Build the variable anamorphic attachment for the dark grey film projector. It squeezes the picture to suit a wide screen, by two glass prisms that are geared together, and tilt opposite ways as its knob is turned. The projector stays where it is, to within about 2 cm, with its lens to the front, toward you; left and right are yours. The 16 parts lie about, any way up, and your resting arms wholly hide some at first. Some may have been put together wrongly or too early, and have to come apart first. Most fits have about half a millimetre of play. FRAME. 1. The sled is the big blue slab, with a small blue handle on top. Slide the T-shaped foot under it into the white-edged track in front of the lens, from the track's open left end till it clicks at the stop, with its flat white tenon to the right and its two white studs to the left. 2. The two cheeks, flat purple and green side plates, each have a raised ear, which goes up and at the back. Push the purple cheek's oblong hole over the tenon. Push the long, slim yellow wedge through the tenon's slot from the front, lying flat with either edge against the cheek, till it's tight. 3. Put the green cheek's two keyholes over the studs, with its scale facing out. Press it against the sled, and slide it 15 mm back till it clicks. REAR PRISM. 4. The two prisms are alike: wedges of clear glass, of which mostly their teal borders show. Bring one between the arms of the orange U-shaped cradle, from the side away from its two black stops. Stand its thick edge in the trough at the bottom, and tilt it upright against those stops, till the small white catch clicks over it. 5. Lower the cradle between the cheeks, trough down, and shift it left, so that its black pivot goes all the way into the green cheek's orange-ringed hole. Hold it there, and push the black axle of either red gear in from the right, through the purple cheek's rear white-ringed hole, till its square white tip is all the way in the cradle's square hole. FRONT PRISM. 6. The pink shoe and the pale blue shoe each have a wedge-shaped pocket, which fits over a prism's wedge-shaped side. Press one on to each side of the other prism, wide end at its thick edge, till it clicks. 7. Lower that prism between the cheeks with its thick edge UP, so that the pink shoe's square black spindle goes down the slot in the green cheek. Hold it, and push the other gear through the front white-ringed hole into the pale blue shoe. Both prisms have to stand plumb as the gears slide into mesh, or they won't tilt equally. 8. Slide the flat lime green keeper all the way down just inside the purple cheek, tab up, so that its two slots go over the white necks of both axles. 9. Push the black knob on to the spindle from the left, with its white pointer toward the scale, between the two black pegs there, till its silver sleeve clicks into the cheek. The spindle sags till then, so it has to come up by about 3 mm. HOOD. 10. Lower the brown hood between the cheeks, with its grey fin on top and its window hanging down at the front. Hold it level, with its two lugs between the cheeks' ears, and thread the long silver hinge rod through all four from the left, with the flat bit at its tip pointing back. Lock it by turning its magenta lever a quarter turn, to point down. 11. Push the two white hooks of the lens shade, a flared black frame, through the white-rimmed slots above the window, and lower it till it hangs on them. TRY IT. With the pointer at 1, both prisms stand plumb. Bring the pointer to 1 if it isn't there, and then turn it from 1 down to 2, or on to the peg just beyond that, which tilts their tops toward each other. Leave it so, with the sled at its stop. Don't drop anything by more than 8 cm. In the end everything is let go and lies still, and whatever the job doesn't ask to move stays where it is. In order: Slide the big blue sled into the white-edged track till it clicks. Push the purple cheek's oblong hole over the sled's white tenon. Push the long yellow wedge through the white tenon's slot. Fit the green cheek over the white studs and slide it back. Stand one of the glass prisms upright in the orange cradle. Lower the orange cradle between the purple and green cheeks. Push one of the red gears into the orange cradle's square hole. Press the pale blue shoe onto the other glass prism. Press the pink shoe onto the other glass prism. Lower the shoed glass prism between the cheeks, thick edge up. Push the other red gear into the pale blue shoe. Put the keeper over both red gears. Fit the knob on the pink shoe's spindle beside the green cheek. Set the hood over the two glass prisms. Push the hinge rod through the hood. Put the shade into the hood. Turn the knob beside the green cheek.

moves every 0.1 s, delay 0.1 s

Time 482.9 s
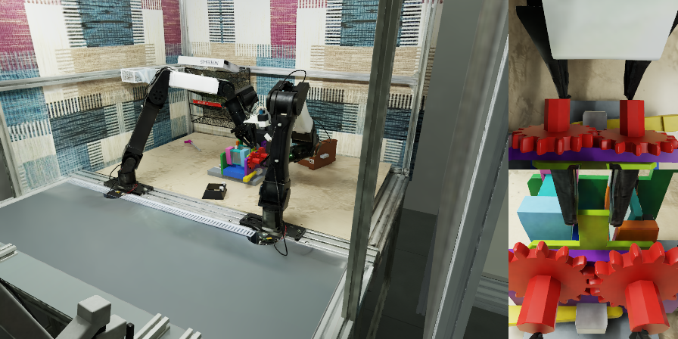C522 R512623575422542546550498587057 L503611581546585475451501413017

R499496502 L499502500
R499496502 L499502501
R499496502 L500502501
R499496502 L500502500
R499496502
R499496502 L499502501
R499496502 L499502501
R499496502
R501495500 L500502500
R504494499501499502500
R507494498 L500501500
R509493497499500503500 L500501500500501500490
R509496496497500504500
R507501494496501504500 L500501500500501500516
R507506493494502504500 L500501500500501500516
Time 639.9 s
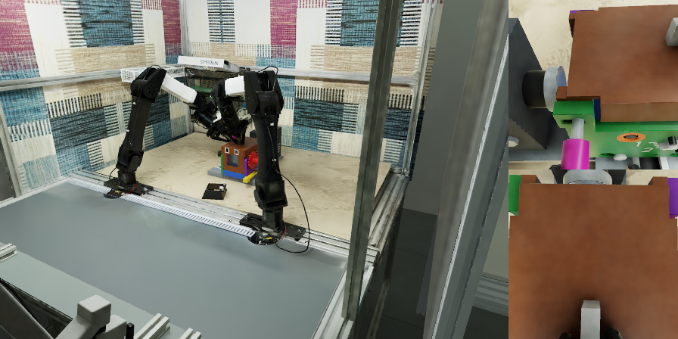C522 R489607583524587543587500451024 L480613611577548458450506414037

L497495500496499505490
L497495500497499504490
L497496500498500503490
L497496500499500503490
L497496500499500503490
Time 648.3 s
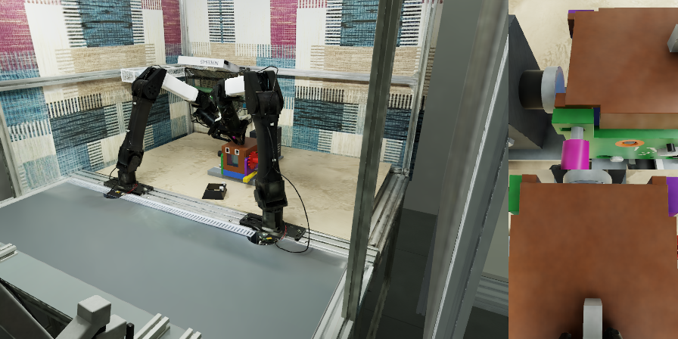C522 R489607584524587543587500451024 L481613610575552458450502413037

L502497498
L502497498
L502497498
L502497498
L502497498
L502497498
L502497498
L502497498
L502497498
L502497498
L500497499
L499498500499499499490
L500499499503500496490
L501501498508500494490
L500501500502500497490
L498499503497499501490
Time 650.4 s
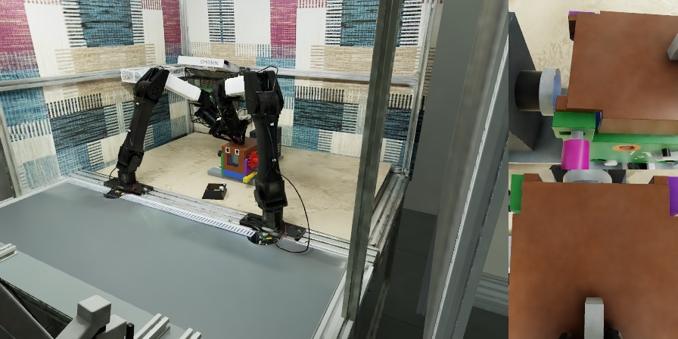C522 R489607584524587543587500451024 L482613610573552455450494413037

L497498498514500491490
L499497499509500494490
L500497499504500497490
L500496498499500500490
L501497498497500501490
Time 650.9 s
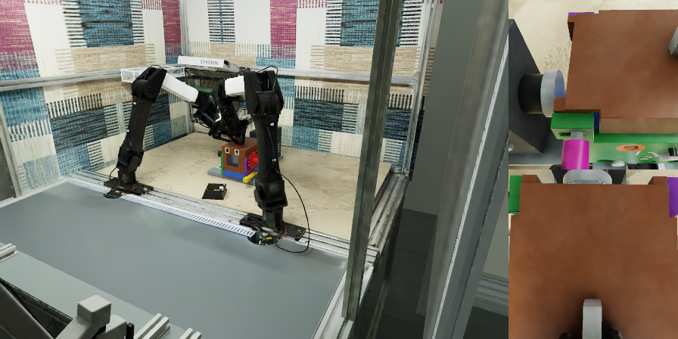C522 R489607584524587543587500451024 L482613610575551458450503413037

L501496498
L501496498
L501497498
L501497498
L501497498
L501497498
L501497498
L501497498
L501497498
L501497498
L501497498
L501497498
L501497498
L501497498
L500498497
L500499498503500497490
L501501498508500495490
L500501500503500498490
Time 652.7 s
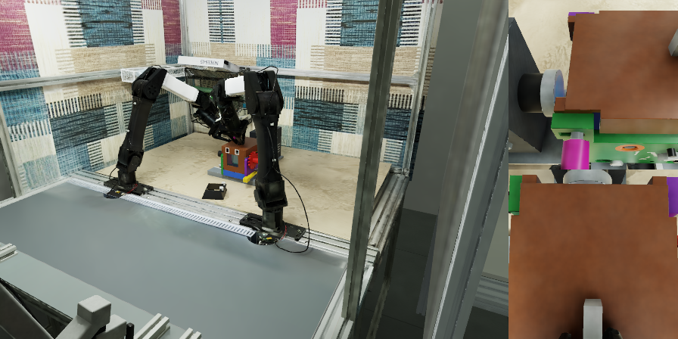C522 R489607584524587543587500451024 L482613610575551458450502413037

L499500504497499502490
L498497505492499505490
L499496505488499507490
L498496502496499501490
L498496500505500496490
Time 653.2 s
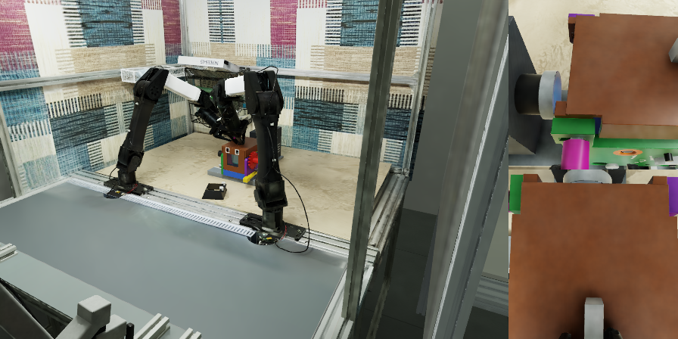C522 R489607584524587543587500451024 L483613609573552455450495413037

L497497500511500492490
L496498499514500491490
L497497501510499494490
L498496501505499497490
L498496501500500500490
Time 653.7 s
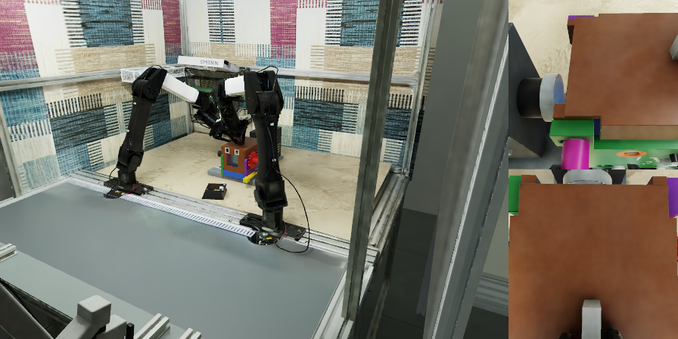C522 R489607584524587543587500451024 L483613609576550458450503413037

L498497500497500502490
L498496501
L499496501
L499497500
L499497501
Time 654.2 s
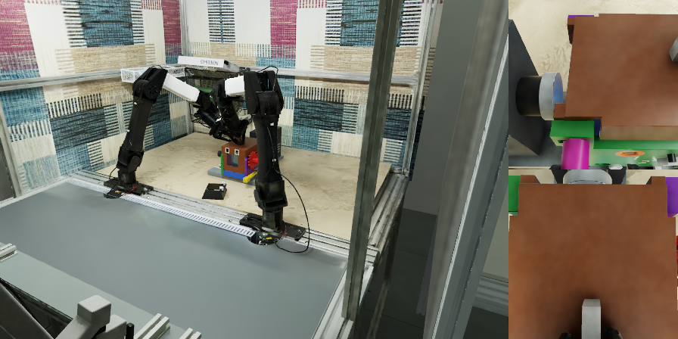C522 R489607584524587543587500451024 L483613609575551457450500413037

L499497501
L499497500
L499497501
L499497501
L499497500
L499497501
L499497501
L499497501
L499497501
R494491493499497498500 L499498500
R489481487498494496500 L500499500
R486481483496488493500
R485487480494483490500
R489497478491479488500
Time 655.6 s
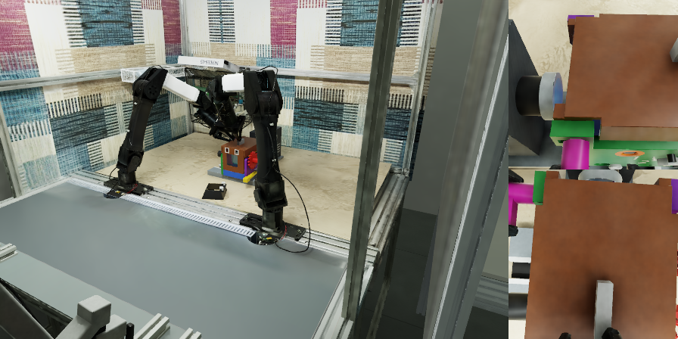C522 R485602581523587544590498457024 L483613609575551457450500413037

R492500479490478487500
R492499481491477487500
R491499481491476487500
R491500481491476487500 L500499499507500496490
R491501482492475487500 L500499499513501492490
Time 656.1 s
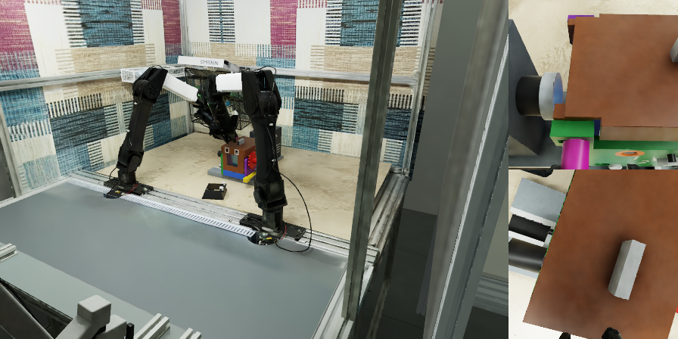C522 R480603575524589540597482484024 L483613609575551457450500413037

R492502482492475487500 L499500499519500488490
R492503482491475487500 L499500500524500486490
R493507481490475486500 L499500501526499486490
R493510480490475486500 L500500502526499486490
R493512480490475486500 L500500502527499486490
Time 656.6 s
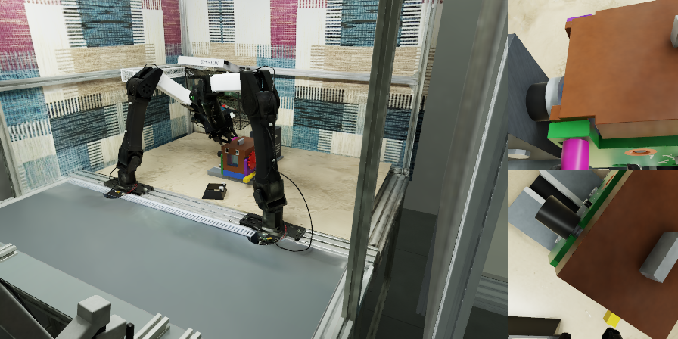C522 R475603570523589539594469514024 L483613609581549468452525416037

R493515480490475485500 L500500503527499485490
R493516480490476486500 L499500503527499485490
R493517481490476486500 L499500503527499485490
R493519481489475485500 L499500503527498485490
R493520481489475485500 L499500503527498485490
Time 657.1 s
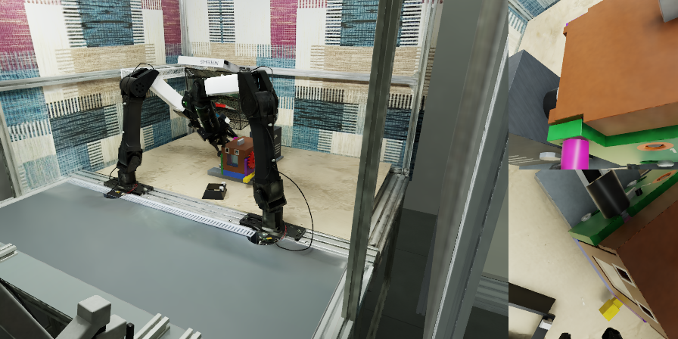C522 R470606564523589538581460543025 L483614610588543481458554427037

R492523481489475485500 L500500503528498484490
R492527481489475485500 L499500503528498484490
R492529482489475484500 L499500504528498484490
R492530482489475484500 L499499504528497484490
R491531483489475485500 L499499504528498484490
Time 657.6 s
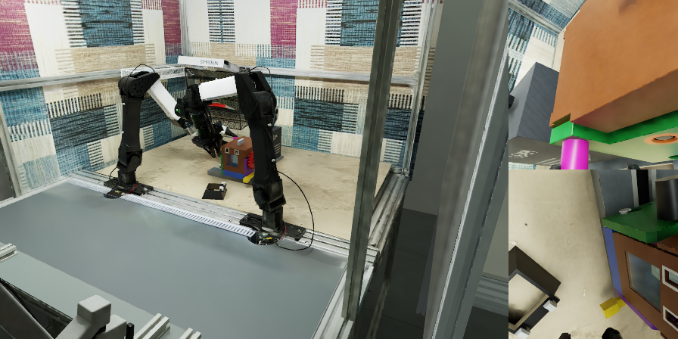C522 R466611558525590537558456568025 L483615611594532493469579447037

R492531483489475485500 L500499504529498483490
R495525487492482488500 L499499503522498486490
R496523487492483489500 L499499503522498486490
R497522488493484490500 L498499503521497487490
R497523487493484489500 L498499503521497487490
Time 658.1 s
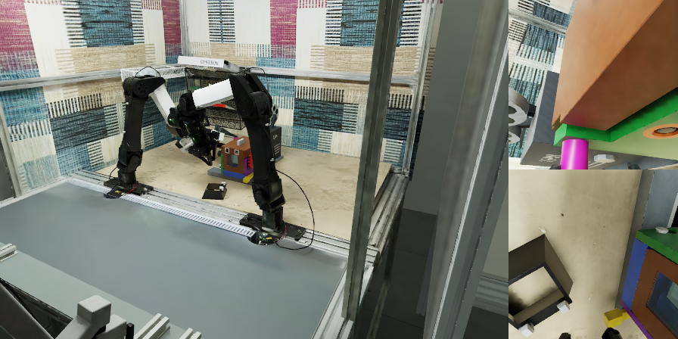C522 R463617554525590536535456583025 L484615611598521497480592466037

R499521489493488490500 L497498503518496490490
R500519490494489491500 L497498503516496490490
R501518490494490492500 L497499503516496491490
R501519488494490492500 L497498503516496490490
R500519488494489491500 L496498503516496490490
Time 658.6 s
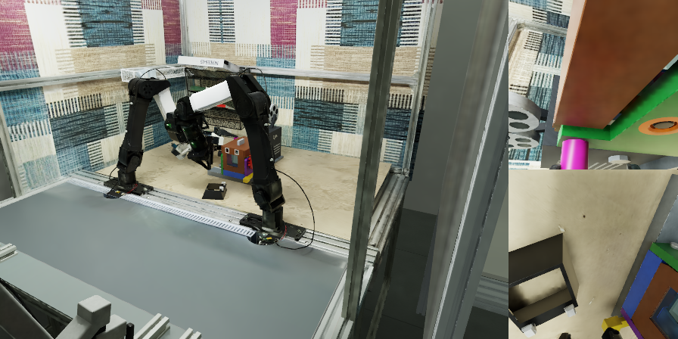C522 R461620551526589536521458588025 L484615612599513499487597478037

R500519488494489491500 L496498503516495490490
R501518490494491492500 L496498502514495491490
R503517491495494493500 L496498502511495492490
R504515493496496494500 L495498502509495494490
R504514493496497495500 L495498502508495495490
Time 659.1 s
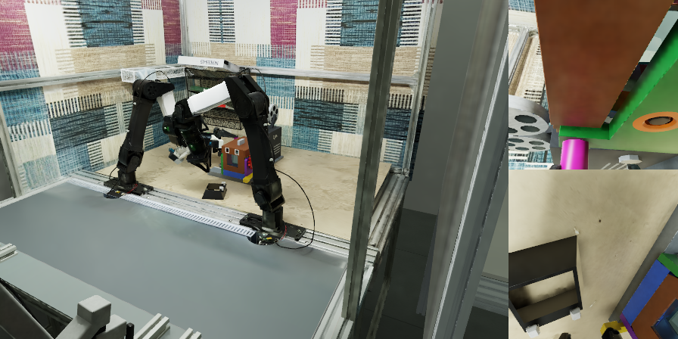C522 R460622549526589537511460591025 L485615612600508499492599488037

R504514493496498495500 L495498502507495495490
R504513493496498495500 L495498502507495495490
R503512494497499495500 L496498502506496495490
R502507496498499497500 L496498502505496496490
R502502497 L496498502505496496490
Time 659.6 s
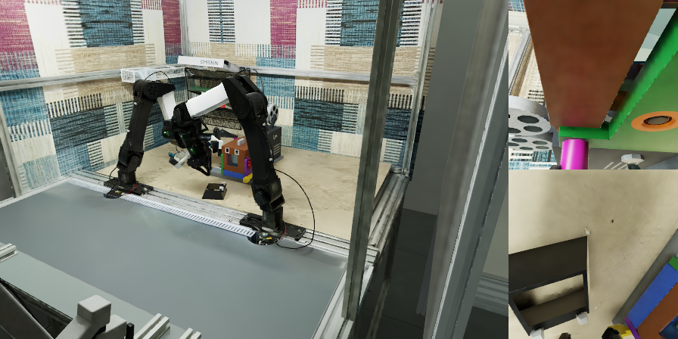C522 R461625548529589535508461592025 L485615612600507500493599490037

R502500499 L496498502504496497490
L496498502503497497490
L496498502503497497490
L496498502503497497490
L496498502503497497490
L496498502503497497490
L497498502503497497490
L496498502503497497490
L496498502502497497490
L496498502503497497490
L497498502505497496490
L498499502507498494490
